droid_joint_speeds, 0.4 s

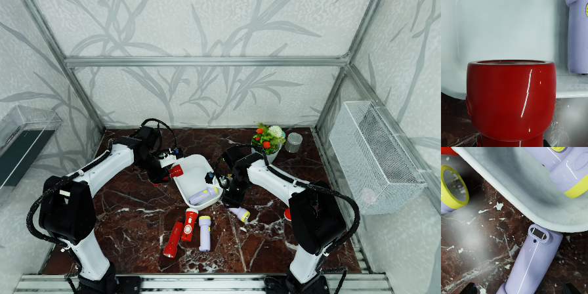R joints 31 100 72 -54 -13 -39, 279 -93 97, 1 28 -96, 95 -32 -8, 59. L joints -15 104 83 -54 15 44, 365 152 125, 16 -32 -94, -88 -47 1, 37. Camera -119 -62 880, 64 0 -77, 0 -100 -1

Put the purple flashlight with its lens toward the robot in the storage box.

[-0.03, -0.31, -0.48, 0.29, 0.10, 0.39, 0.35, 0.00, 0.00, 0.00, 0.00, 0.00, 0.00, 1.00]
